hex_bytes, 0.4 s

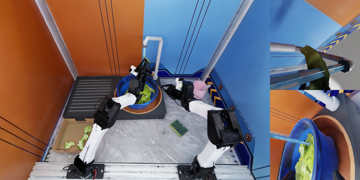R 209 691 598, -57 36 74, 58 82 4, 51. L 69 505 672, 25 -60 76, -63 -69 -34, 21. Camera 860, 0 76 65, 100 0 0

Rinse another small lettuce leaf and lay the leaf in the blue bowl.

8008008008008008007357F98078077EB804801CD4
